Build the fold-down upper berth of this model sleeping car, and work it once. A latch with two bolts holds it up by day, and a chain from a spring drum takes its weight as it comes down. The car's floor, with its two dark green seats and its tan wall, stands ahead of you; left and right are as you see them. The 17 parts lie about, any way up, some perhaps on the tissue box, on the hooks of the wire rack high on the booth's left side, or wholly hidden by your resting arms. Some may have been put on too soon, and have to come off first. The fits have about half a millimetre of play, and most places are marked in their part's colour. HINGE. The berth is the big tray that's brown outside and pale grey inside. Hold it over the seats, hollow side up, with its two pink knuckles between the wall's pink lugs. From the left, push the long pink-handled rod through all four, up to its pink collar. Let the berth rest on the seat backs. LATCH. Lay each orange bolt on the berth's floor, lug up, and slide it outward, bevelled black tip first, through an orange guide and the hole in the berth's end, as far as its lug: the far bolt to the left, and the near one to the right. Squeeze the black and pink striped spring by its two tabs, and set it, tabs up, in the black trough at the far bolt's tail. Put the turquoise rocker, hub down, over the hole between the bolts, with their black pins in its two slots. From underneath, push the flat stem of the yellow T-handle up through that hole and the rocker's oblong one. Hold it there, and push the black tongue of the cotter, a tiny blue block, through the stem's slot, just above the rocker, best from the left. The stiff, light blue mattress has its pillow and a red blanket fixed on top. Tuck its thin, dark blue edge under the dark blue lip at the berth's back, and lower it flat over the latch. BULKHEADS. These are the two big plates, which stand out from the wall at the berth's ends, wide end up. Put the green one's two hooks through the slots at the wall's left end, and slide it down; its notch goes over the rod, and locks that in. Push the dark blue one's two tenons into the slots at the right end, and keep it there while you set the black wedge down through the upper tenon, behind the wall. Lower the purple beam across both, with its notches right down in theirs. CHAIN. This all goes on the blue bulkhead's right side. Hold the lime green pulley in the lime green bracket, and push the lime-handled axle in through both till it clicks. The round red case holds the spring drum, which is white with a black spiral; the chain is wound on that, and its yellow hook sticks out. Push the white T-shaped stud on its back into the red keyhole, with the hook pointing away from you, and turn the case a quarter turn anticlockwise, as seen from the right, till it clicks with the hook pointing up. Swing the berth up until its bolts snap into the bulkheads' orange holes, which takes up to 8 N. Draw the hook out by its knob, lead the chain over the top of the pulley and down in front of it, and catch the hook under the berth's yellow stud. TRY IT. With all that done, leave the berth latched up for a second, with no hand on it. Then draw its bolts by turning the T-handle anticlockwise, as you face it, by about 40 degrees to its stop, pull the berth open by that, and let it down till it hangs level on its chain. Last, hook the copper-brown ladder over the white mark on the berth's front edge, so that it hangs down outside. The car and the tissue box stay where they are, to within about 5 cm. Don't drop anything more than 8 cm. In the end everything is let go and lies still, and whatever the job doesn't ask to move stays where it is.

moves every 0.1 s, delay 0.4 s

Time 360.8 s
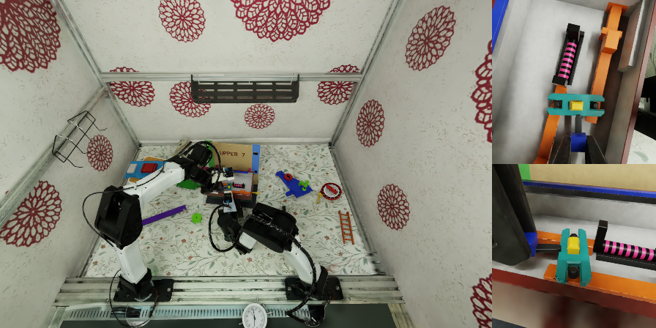C550 R482702378493510599600495508013 L474688379552584515512511401011

hold
hold
hold
hold
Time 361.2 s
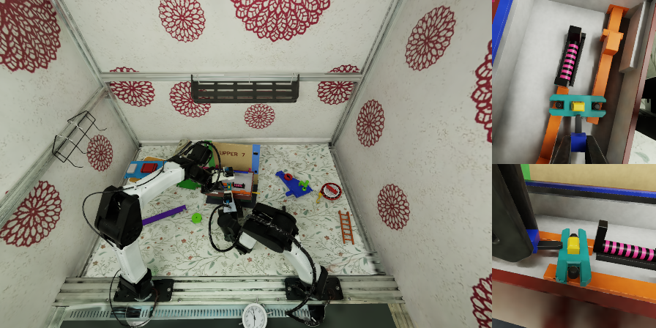C550 R482702378493510599600495508013 L474688379552584516512511401011

hold
hold
hold
hold
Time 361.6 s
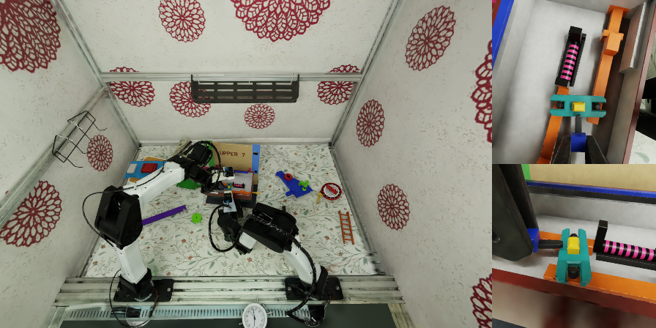C550 R482702378493510599600495508013 L474688379552584516512511401011

hold
hold
L500501499
L500502499
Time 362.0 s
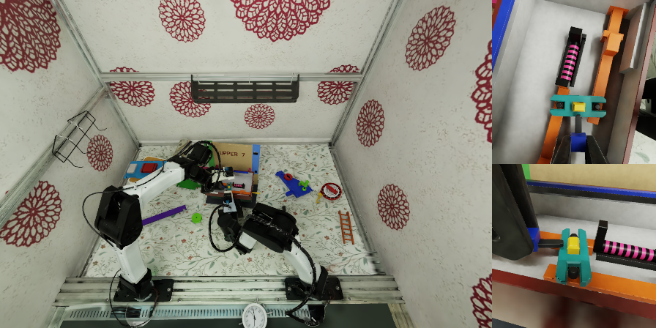C550 R482702378493510599600494508013 L474688379552584516512511401011

L500502499
L500503500
L500503499
L500503499
L500503499
L499504499
L499504498
L500504498
L500504498
L499504498
L499504498
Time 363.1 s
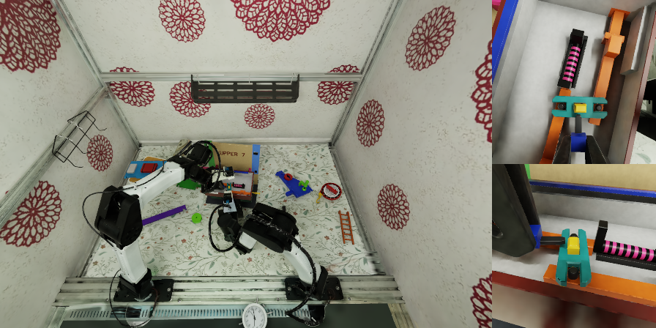C550 R482702378493511599600494508013 L474687380553583516512512401011

L499503498
L499502499
hold
hold
L500502499
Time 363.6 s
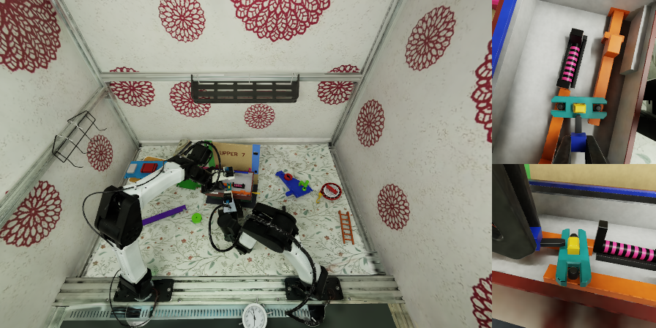C550 R482702378493511599600494508013 L474688379553583516512512401011

L500502499
L500503499
L500502500
hold
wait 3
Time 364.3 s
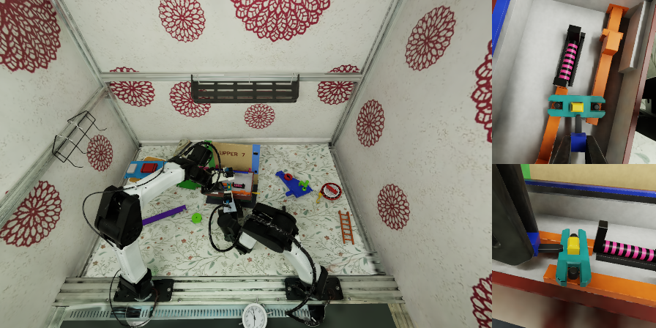C550 R482702378493511599600494508013 L474688379552584516512511401011

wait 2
L501500501
L502501501
L502500501
L503500502
L503500502
L504500502
L505500503
L506500503
L506500503
L505500503
L504500503
L504500503
L503500502
hold
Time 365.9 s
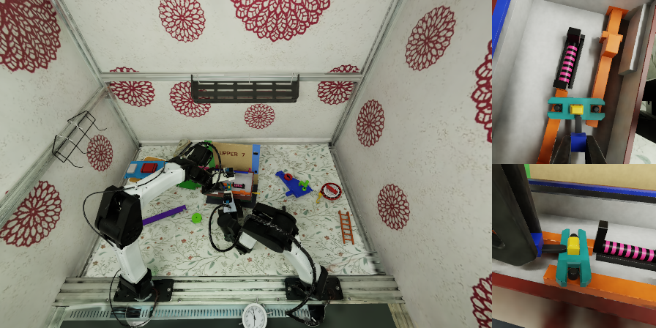C550 R482702378493511599599494508013 L475689379553583516512511401011

hold
hold
hold
L501500501
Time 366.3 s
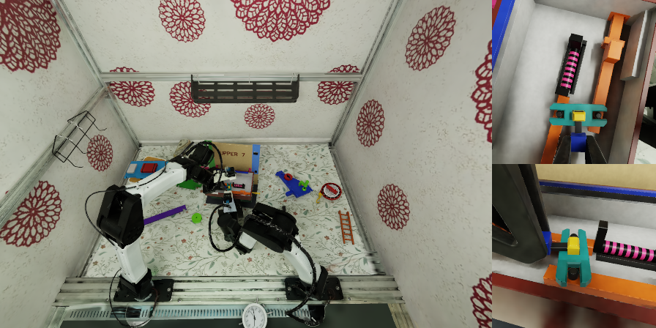C550 R482702378493511599599494508013 L476688380553583516512511401011

L503500501
L504500501
L504500501
L504500501
L505499501
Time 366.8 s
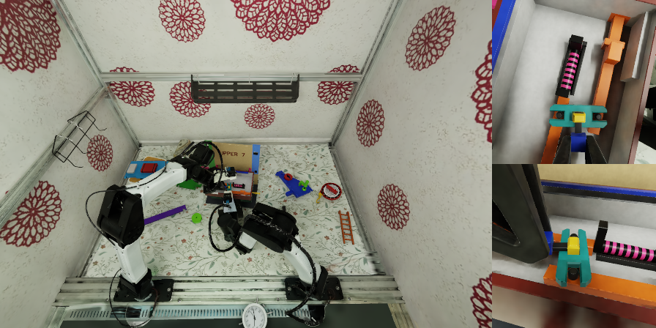C550 R482702378493511599599494508013 L476688380553583516512511401011

L506499501
L508499501
L508499501
L504499501
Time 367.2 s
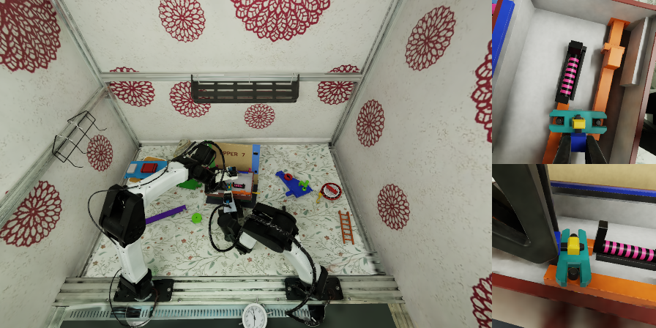C550 R482702378493511599599494508013 L477688380552584515512511401011

L504499501
L504499501
L504499501
L504499501
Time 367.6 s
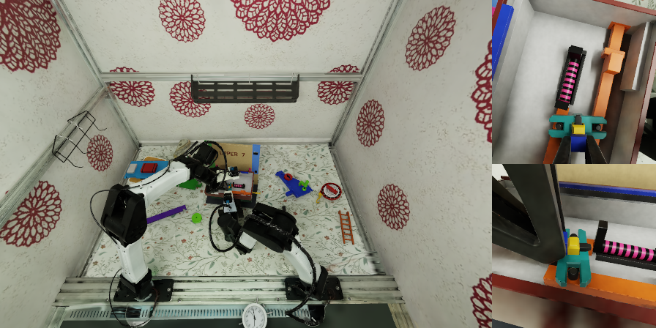C550 R483702378493511599599494508013 L479688380552584515512510401011

L503499501
L503499501
L503499501
L503500501
L503499501
L503499501
L503499501
L503499501
L503499501
L501500501
L499501500500500500490
L499501500500500500514
L499500500500500500512
L498500500500500500510
L493500498
L493501498
L493501497
L489489494497499502500
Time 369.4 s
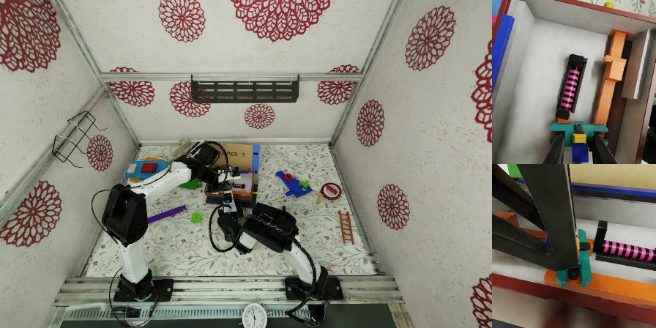C550 R482702378493511599600494508013 L480688380552584516512512401023

L486477492497499502500
L485466490
L485457489
L485464490
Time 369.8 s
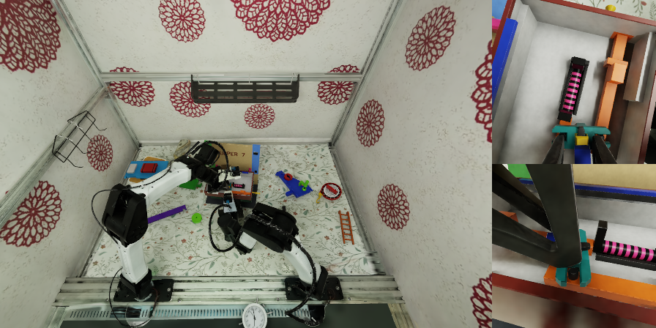C550 R482702378492511599599494508013 L480688381553583517512513401023

L486473491
L488484493
L489489495
L491489496
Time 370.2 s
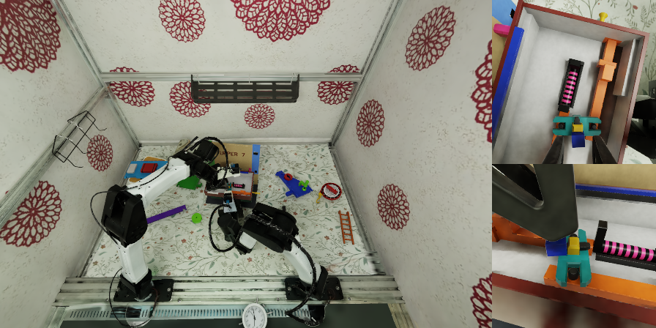C550 R482702378492511599599494508013 L480682379551584515512510401023

L491489497
L493488498
L496490499
L498495499
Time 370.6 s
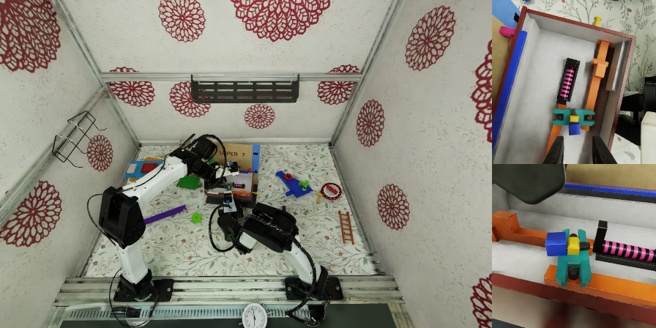C550 R482702378492511599599494508013 L478679378551585514512509401023

hold
hold
hold
R501503502499500500490
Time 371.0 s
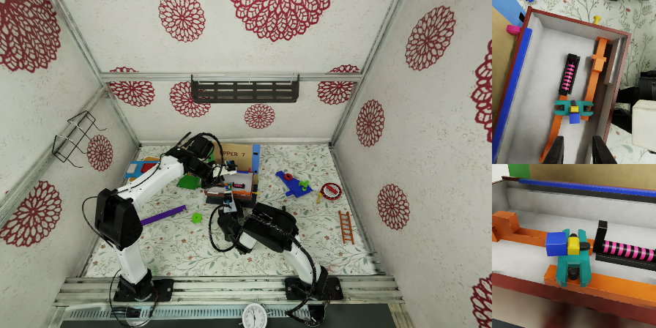C550 R482702378492511599599494508013 L476676377551585515512510401023

R502506503498500500490
R502506503498500500518
R501506503498500500518
R501506503498500499515
R504508502
R504509502
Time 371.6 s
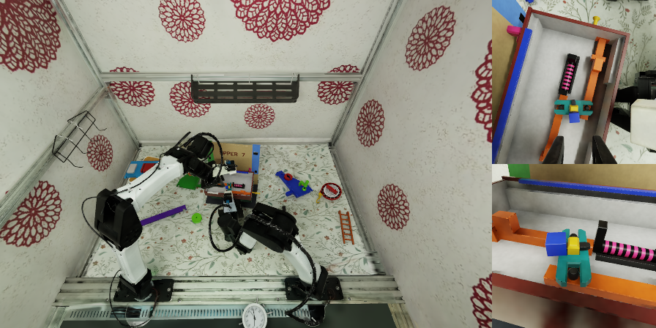C550 R482702378492511599599494508013 L476676377551585515512510401023

R504509501
R505510490
R506510482
R507510475
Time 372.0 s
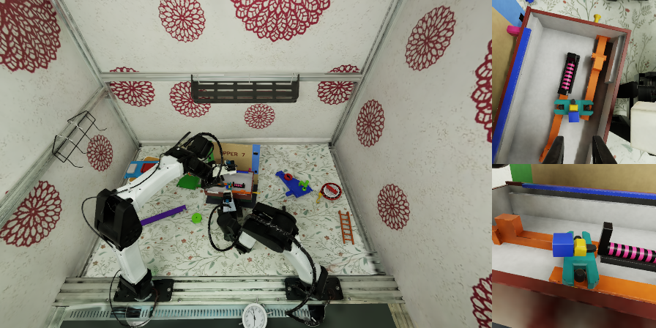C550 R482701378492510599600495509029 L476676377551585515512510401023

R506507479
R504504480
R506503482
R508505481
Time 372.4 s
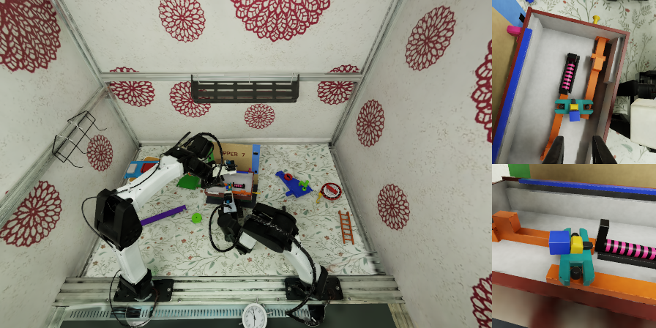C550 R482703377492512599600495509029 L476676377551585515512510401023

R507505481
R506505483
R506505485
R506505485
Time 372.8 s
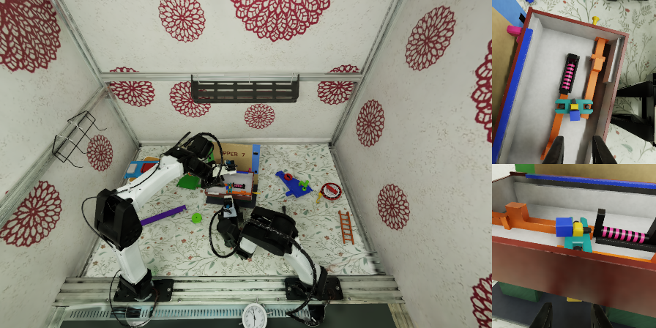C550 R482703372492512599599495509029 L476676377551585515512510401023

R506505485
R506505488
R506505491
R507505493
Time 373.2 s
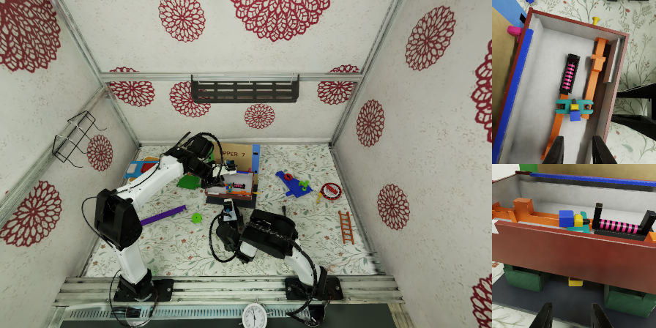C550 R483703369492511599600495509029 L476676377551584515512510401023

R506505493
R506505493
R504504494
R502502496
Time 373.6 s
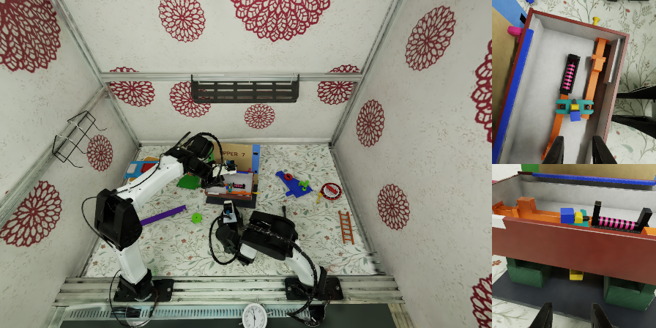C550 R483703367492511599600496508029 L476676377551584515512511401023

R502502498
R502502499
R501503500
R500502500
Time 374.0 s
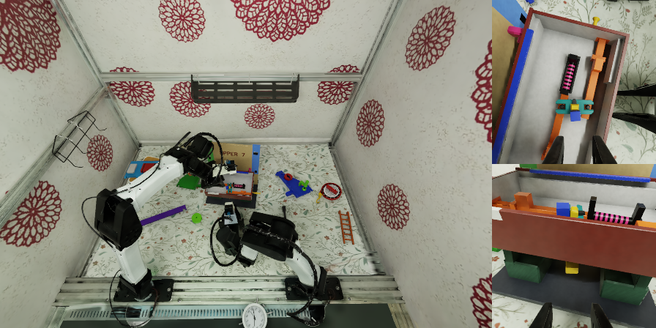C550 R484704366493512599600495508029 L476676377551584515512511401023

hold
hold
hold
hold
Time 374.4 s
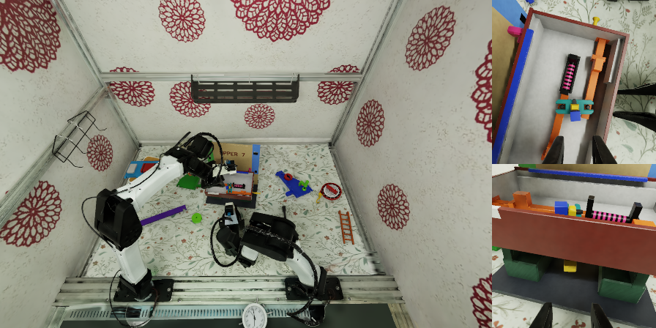C550 R484704365493512599600494508029 L476676377551584515512511401023

L486498505500494500540
L472495510499488499540
L464494512499484499540
L460490511499482499531
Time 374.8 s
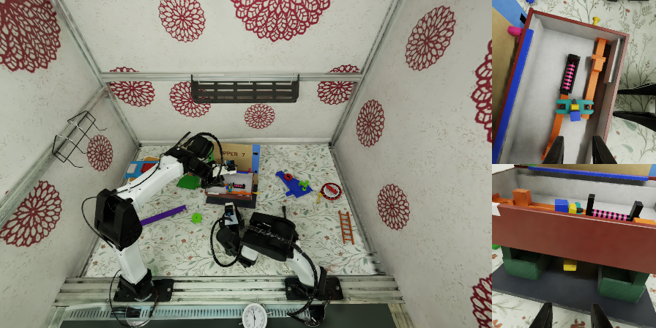C550 R484704365493512599600494508029 L476676377551584515512511401023

L460488511500481499522
L463490510500482500507
L460495511500481500500
L458497512499480501500
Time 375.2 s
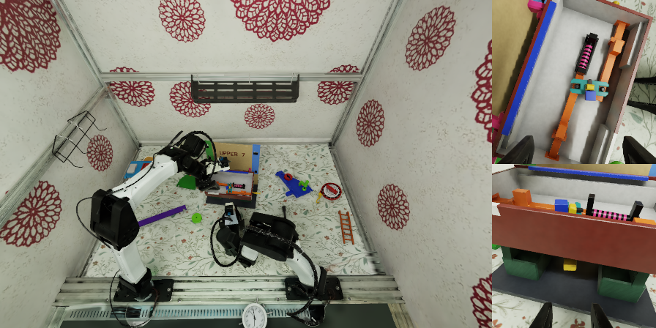C550 R484704365493512599600494508029 L468676381550584519523509403079

L460498511499481501500
L459498513500480501500
L458499512500480501500
L460500511500481501500
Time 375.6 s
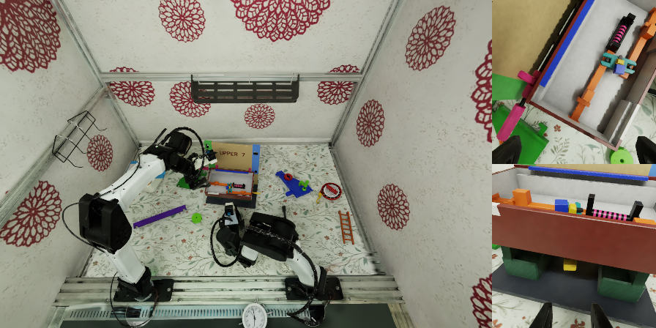C550 R484704365493512599600494508029 L456674385548584527540507409093

L459500513500480501500
L458501513500480500500
L460501512500481501500
L458502513500480501500
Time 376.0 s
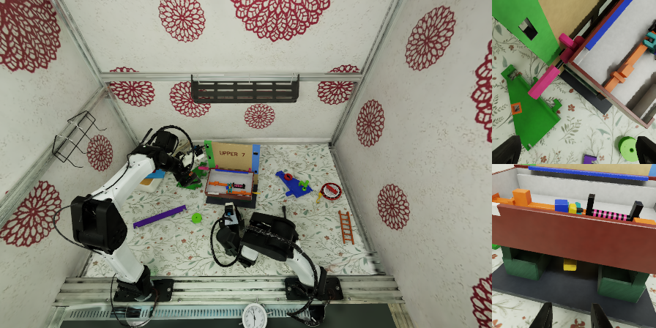C550 R484704365493512599600494508029 L443675389542584534557505418093

L458503513500480501500
L460504513499480501500
L458508513498480501500
L458511514498479501500
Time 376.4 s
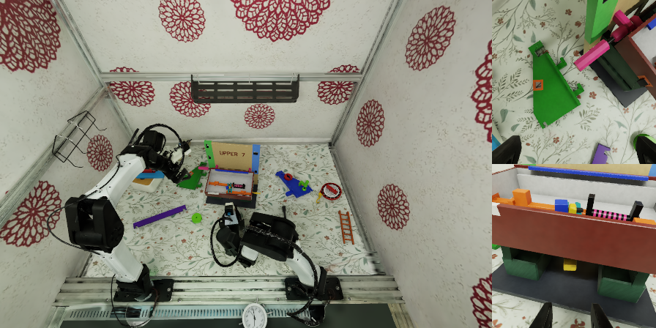C550 R484704365493512599600494508029 L430675393536584540571503430093

L459512515498480501500
L458514517498480501500
L457514518498480501500
L458512518499480501500
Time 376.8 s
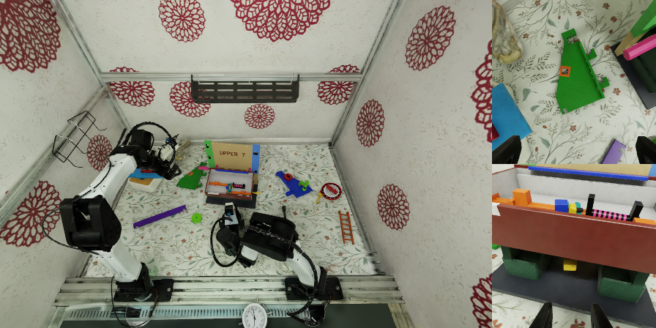C550 R484704365493512599600494508029 L418676397528584546583502445093

L457510519500480501500
L457510519500480502500
L459510520500480502500
L469507516500485502500
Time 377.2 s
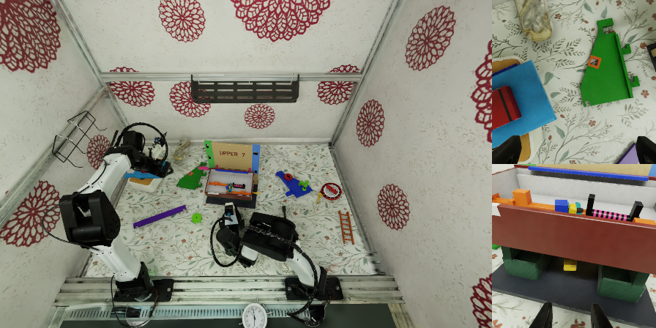C550 R484704365493512599600494508029 L405680400520585548592500462093

L474507513500487502500
L477506511500488502500
L476506511500489502500
L477507511500490502500
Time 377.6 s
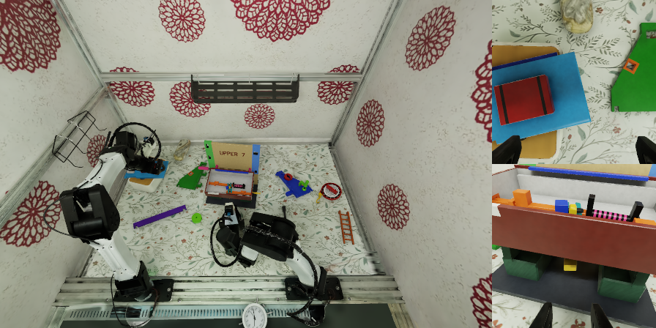C550 R484704365493512599600494508029 L394684405512586550598499479093

L480506510500491502500
L484505509500492503500
L485503508501493503500
L485503508501493503500
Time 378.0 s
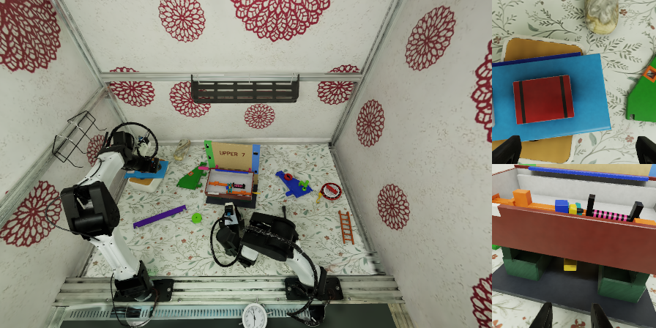C550 R484704365493512599600494508029 L388686407508586550599498488093

L484503508500493502500
L485505507500493502500
L488504506500495502500
L491503504500496503500
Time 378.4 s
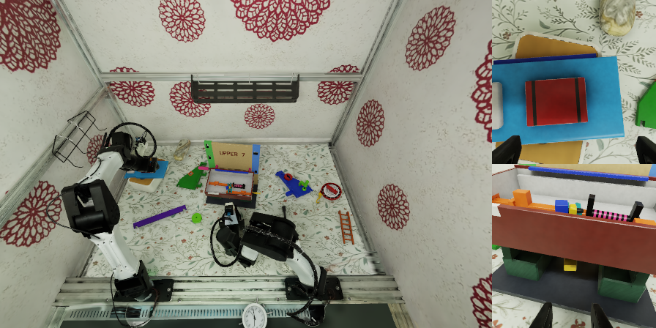C550 R484704365493512599600494508029 L385688408505586550600498494093

L493502504500497503500
L494502504500497503500
L494503504499497502500
L494503503499497502500
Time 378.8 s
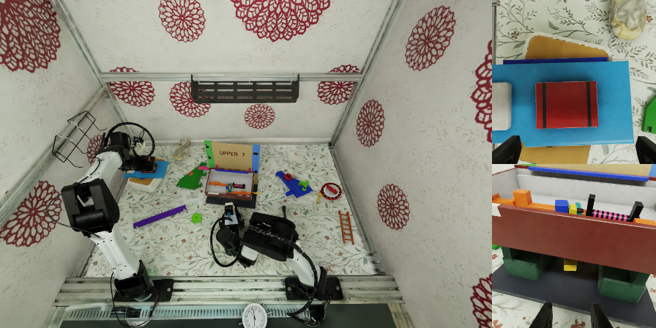C550 R484704365493512599600494508029 L382688409503586550600498497093

L496502503
L497501501
L499499501
hold
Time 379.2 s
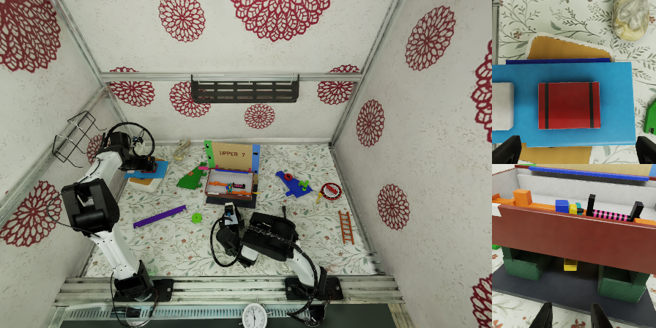C550 R484704365493512599600494508029 L381689410502586550600498498093

hold
hold
hold
L500509505
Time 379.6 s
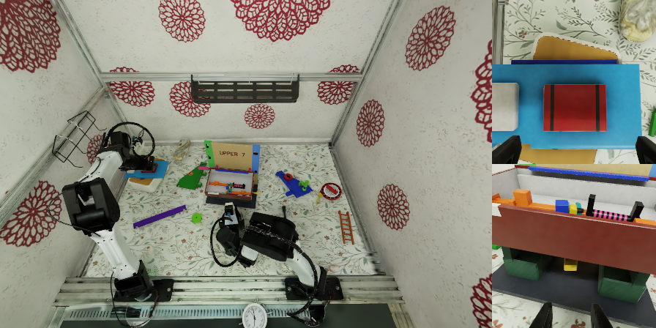C550 R484704365493512599600494508029 L380689410500587550600500500093

L499516509
L498520511
L499518511
L499512510502500499500
L499507509
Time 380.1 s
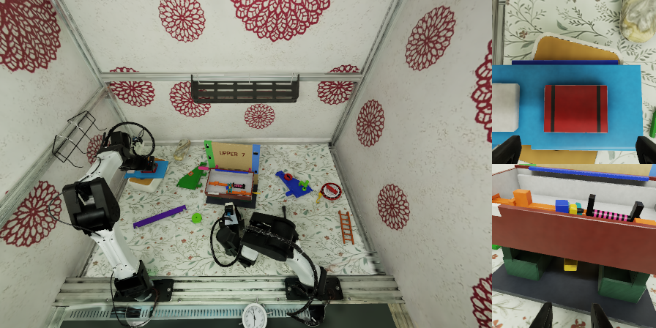C550 R484704365493512599600494508029 L380690411500587550600500501093

L499505508
L501506507
L502507507
L502507507
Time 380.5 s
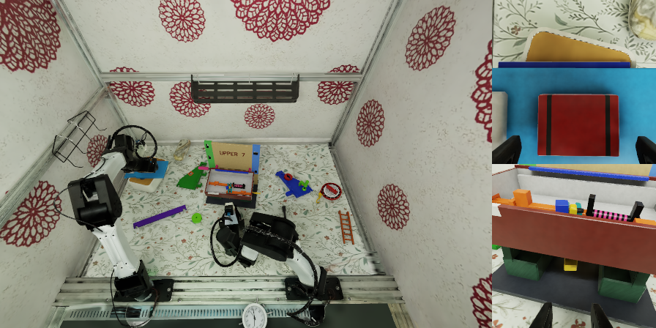C550 R484704365493512599600494508029 L379696413500587548600499501093

L501507507
L501504505
L501501504
L501499503
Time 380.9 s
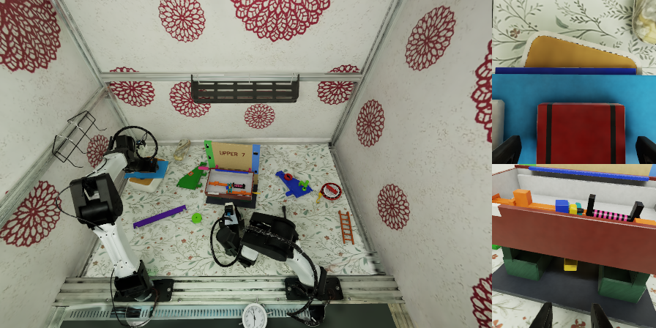C550 R484704365493512599600494508029 L379699415500587549600499501093

L501499502
L501499502
L502499502
L502499501
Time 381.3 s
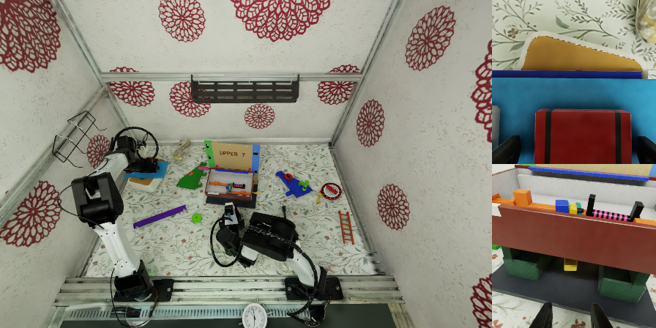C550 R484704365493512599600494508029 L379700416500587549600499501093

hold
hold
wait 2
L501500500500501500460
L501501500500501500460
